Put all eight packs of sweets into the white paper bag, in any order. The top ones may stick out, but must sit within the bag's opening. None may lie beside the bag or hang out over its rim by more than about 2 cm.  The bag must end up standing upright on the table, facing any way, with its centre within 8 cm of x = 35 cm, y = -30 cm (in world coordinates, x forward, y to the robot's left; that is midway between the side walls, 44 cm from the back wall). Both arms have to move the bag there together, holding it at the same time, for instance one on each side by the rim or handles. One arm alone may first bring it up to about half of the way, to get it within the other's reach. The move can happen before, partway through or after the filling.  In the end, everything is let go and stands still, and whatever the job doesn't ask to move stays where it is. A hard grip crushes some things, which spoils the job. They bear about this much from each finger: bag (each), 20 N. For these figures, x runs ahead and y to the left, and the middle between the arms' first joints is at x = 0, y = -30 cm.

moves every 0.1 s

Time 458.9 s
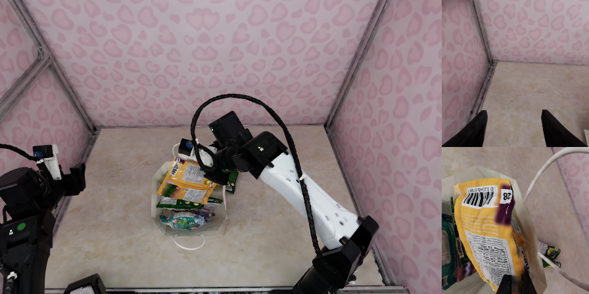C550 R484647350444576532523478595009 L388647353492535593600499509064

R499496500
R498496501
R498497501
R498497501
R498498501
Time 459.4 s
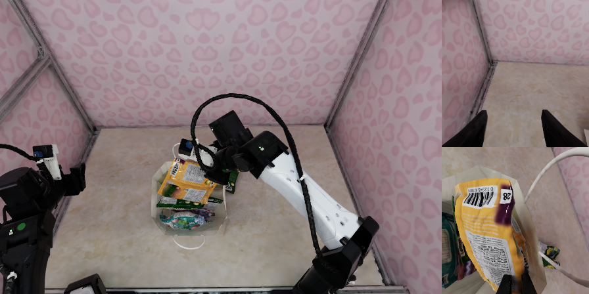C550 R484646350444577532522477595009 L388647353492535593600499509064

R498498501
R498498501
R498498501
R497498507
R497499513
R497500519
R497501521
R496500521
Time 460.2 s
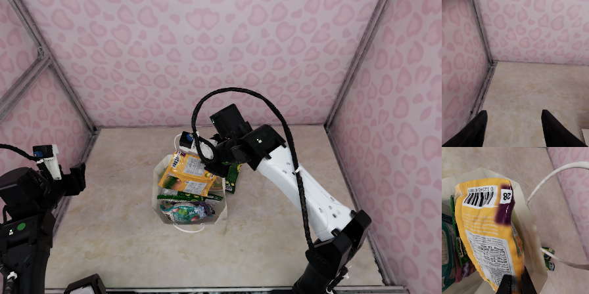C550 R484646357444576534524476594009 L388647353492535593600499509064

R495500521
R495501519499497501500
R495501514498497501500
R496502505496496501500
R495502502496496501500
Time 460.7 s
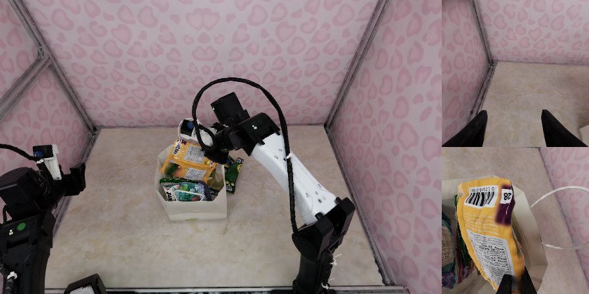C550 R483646367444575535525475594009 L388647353492535593600499509064

R497501504497497501500
R497501505498498501500
R498501505
R499501506
R499501507
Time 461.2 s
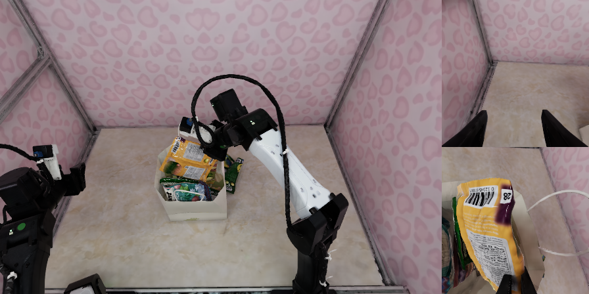C550 R482646369444576533523476594009 L388647353492535593600499509064

R499501508
R499501507
R499501504
hold
hold
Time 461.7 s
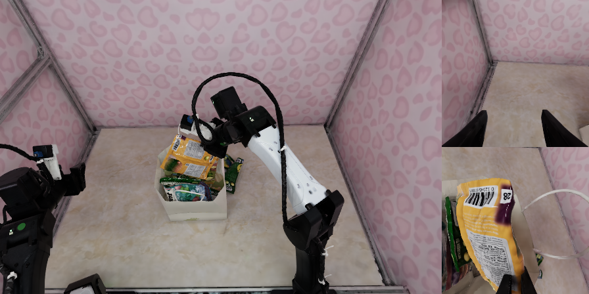C550 R482647372444576533523476594009 L388647353492535593600499509064

hold
hold
hold
hold
hold
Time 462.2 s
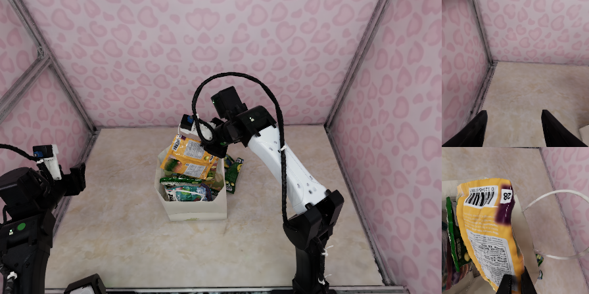C550 R482647372443576533523477594009 L388647353492535593600499509064

hold
hold
R502494496498506498500
R506488493497514497500
R510483489498518495500
R513483484499520493500
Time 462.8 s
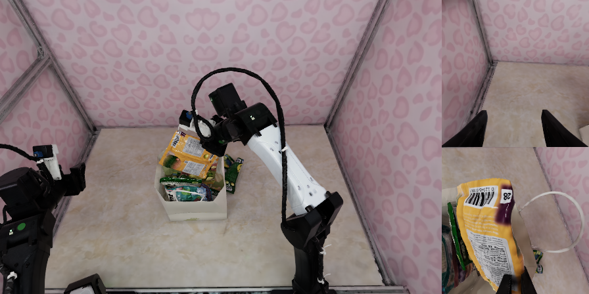C550 R483642370447577536531477592009 L388647353492535593600499509064

R513484482503516492500
R514484482507513492500
R515482481510509491500
R516476479513507491500
R514476477514505490500
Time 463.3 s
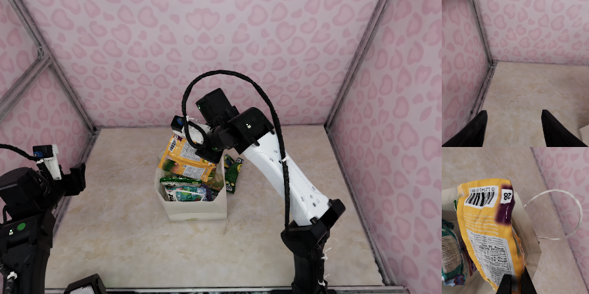C550 R483638362457578545534468588009 L388647353492535593600499509064

R513481476513504488500
R510493480511503484500
R509502485510503482500
R511500493509503486500
R510504499508503488500
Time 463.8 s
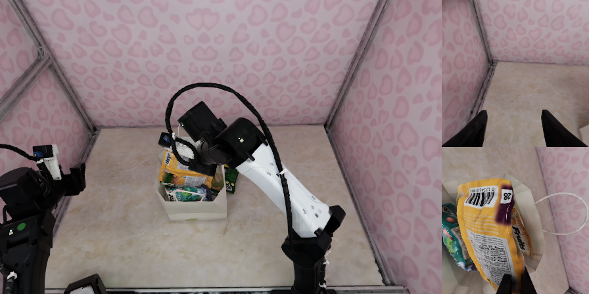C550 R481637354467580551526456586009 L388647353492535593600499509064

R509507503506503489500
R507510503505503490500
R505508502504502491500
R504510503503502492500
R504510504504502493500
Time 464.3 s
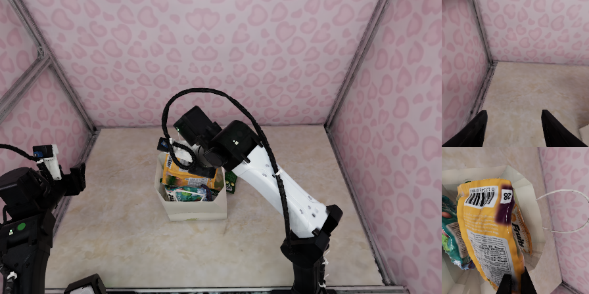C550 R482639354473581552522452585009 L388647353492535593600499509064

R503511503504502493500
R503511503504502493500
R502507501504502495500
R504506500503502495500
R505505499502502495500
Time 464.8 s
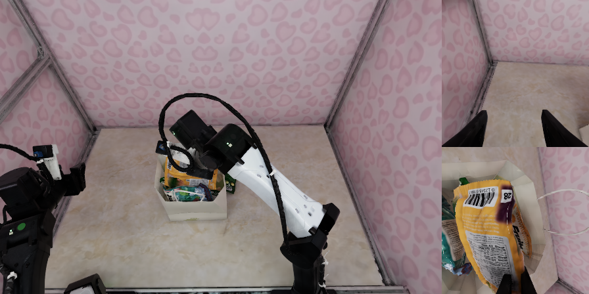C550 R481641355476580555521449584009 L388647353492535593600499509064

R506504498501502496500
R506504498501501496500
R506504497501501496500
R506504498501501496500
R506504497500501496500
R506504497500501497500
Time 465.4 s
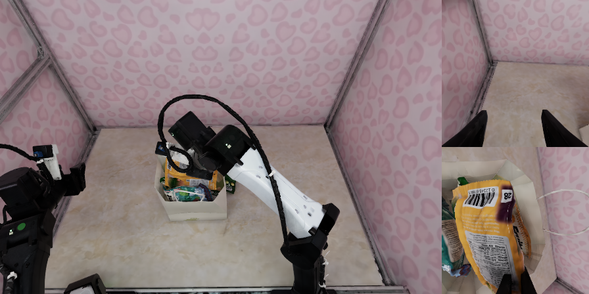C550 R481642355477580556521448583009 L388647353492535593600499509064

R506504497499501497500
R505503497
R504503498
R503503498
R502502499
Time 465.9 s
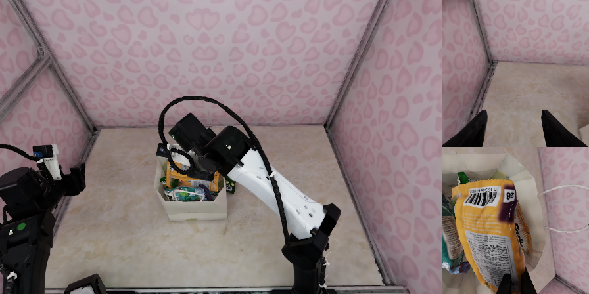C550 R482642355479580556521448583009 L388647353492535593600499509064

hold
hold
hold
R498501501
R498500501
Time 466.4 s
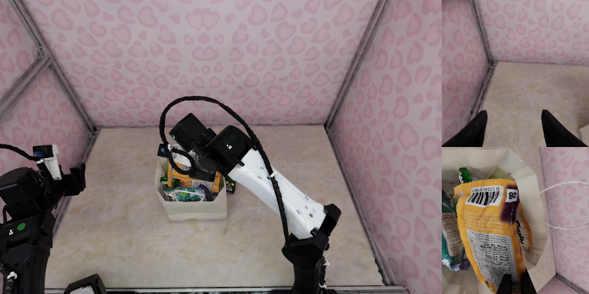C550 R483642354480581555520448583009 L388647353492535593600499509064

R498500502
R498500502
R498500502
R498500502
R498500502
R498500502
R498500502
R498500502501500501517
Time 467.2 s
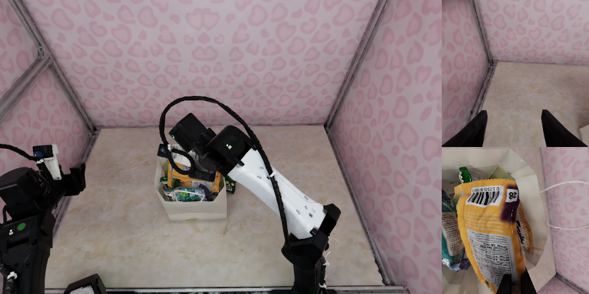C550 R483642354480581555520448583013 L388647353492535593600499509064

R498500502501500501517
R498499501501500501510
R498499501
R498499501
hold
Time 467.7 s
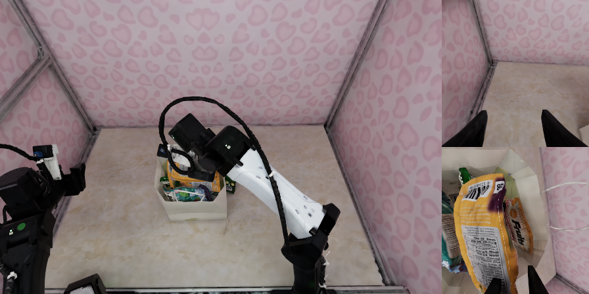C550 R482643354480581555520448583025 L388647353492535593600499509064

R500498501
R500498500
hold
hold
hold
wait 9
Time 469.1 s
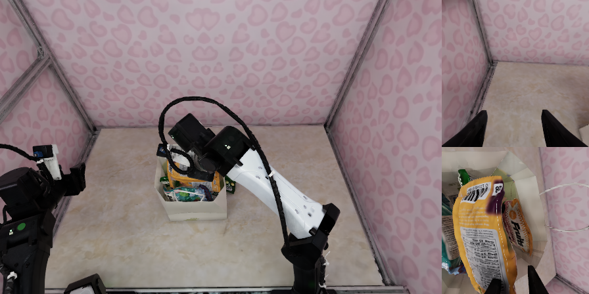C550 R482643355480581556521448583025 L388647353492535593600499509064

R506487495498500503512
R511476490496500505512
R514475493492501512507
R514486499488501516500
R515502505483502517500
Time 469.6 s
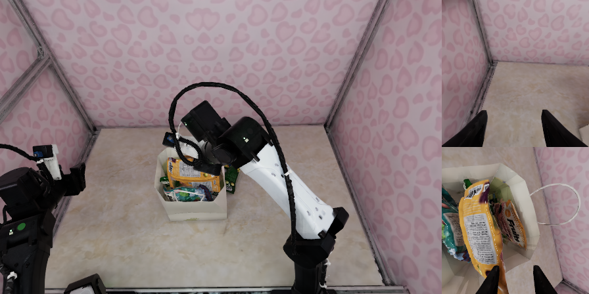C550 R486636354471581551527456585037 L388647353492535593600499509064

R512501504483500520500
R507492501486499525500
R505485499488498527500
R504478499490497529500
R503475500491496530500
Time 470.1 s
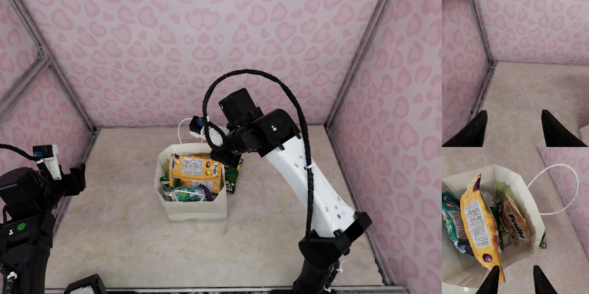C550 R494636357451578538538480590037 L388647353492535593600499509064

R505474499492495531500
R506472498493495531500
R509474498494498530500
R511476499494502528500
R514484502493507524500
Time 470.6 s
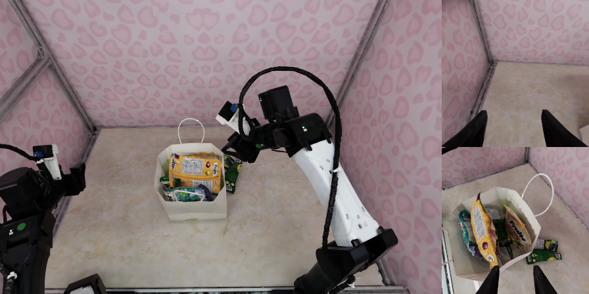C550 R502632358430563534545502589037 L388647353492535593600499509064

R516489506492512521500
R518496509491515519500
R519500511491517518500
R517505513491518518500
R514508514491518517500
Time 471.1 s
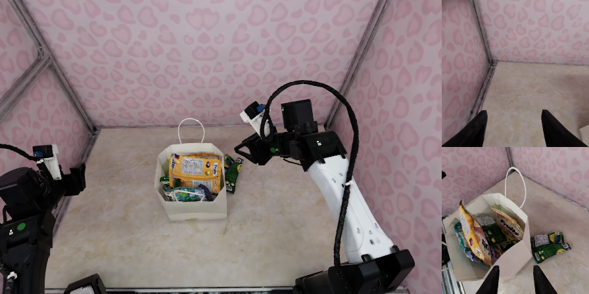C550 R511637360428555542561523575037 L388647353492535593600499509064

R510513515490518517500
R507517516490519517500
R504522517490519517500
R503523518490520516500
R503523520491521516500
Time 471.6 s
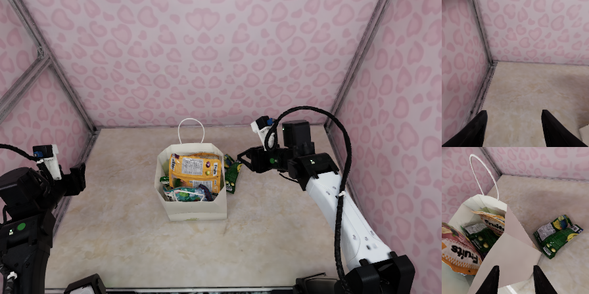C550 R513652363429552548571547553037 L388647353492535593600499509064

R502523520492522516500
R501523519492522516500
R500522518493522517500
R499522517494522517500
R500523517494522517500
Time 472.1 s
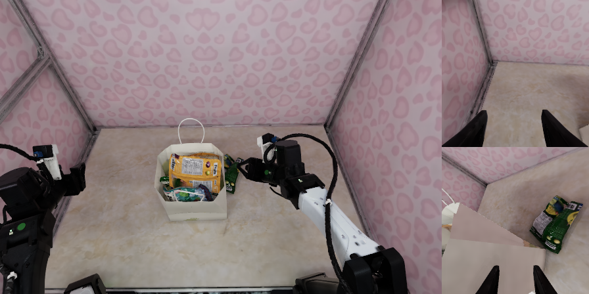C550 R513670365435551557572565525037 L388647353492535593600499509064

R500522516494522517500
R500521516495523517500
R499524515494523517500
R499528515493523517500
R500531514493523518500
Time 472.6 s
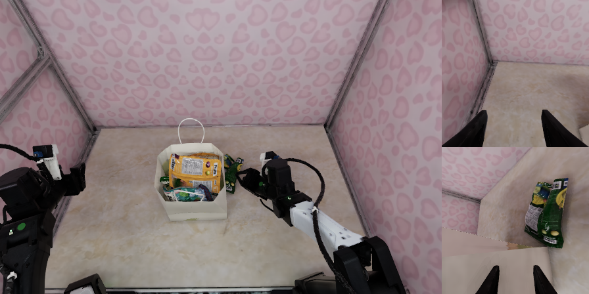C550 R512685365442549565562578498037 L388647353492535593600499509064

R500532512493523518500
R500530510494523518500
R500528510494523518500
R501524509495523518500
R502519508496521516500
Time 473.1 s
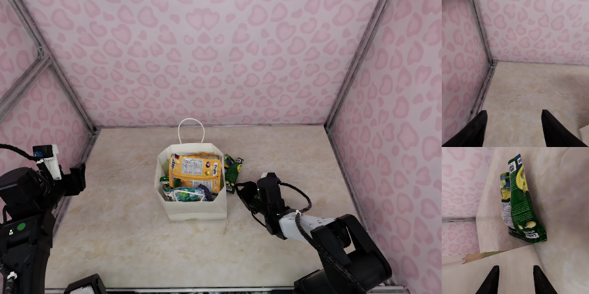C550 R511703363450550570545585472037 L388647353492535593600499509064

R502513508498519515500
R503503509501514511500
R503502508501512509500
R503503506501510507500
R502508504500509506500
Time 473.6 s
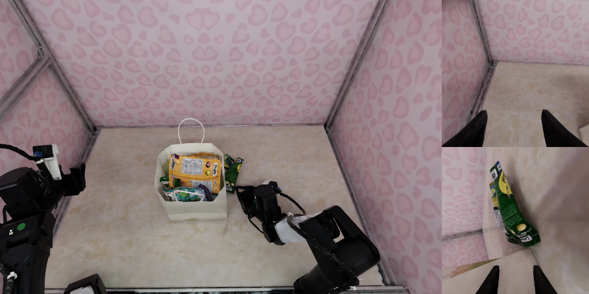C550 R511707364455547576531588464037 L388647353492535593600499509064

R502510502499508505500
R502508503499507505500
R502506503499507505500
R502507503499507504500
R502509502499507504500
